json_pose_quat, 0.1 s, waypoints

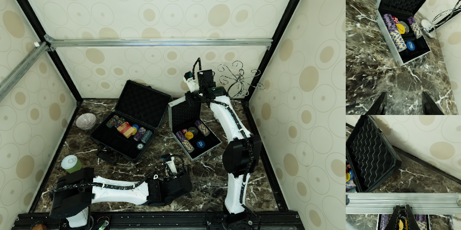R 520 -144 259, 62 38 -69, 52 -86 0, 9. L 196 -109 119, 76 -39 -52, -2 -81 58, 50. Camera -120 -54 892, 64 -1 -77, -1 -100 1
{"right": {"position": [0.520, -0.144, 0.259], "rotation": [0.108, -0.885, -0.246, -0.381], "gripper": 0.009}, "left": {"position": [0.196, -0.109, 0.119], "rotation": [0.283, 0.864, 0.119, 0.399], "gripper": 0.050}}

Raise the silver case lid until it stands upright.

{"right": {"position": [0.522, -0.146, 0.253], "rotation": [0.105, -0.892, -0.242, -0.367], "gripper": 0.022}, "left": {"rotation": [0.282, 0.864, 0.118, 0.401]}}
